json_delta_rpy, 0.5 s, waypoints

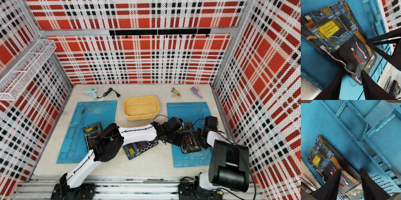R 276 -349 24, 39 5 -92, -61 -73 -30, 43. L 260 -244 26, 10 -59 -80, -50 -72 47, 42. Camera -135 -86 873, 65 2 -76, 1 -100 -2

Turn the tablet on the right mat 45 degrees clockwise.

{"right": {"position": {"x": -33.5, "y": 29.5, "z": -9.9}, "rotation": {"roll": 5.6, "pitch": 4.8, "yaw": 1.1}}, "left": {"position": {"x": 50.0, "y": 14.8, "z": -3.3}, "rotation": {"roll": -1.0, "pitch": -3.8, "yaw": 4.9}, "grip": 0.49}}
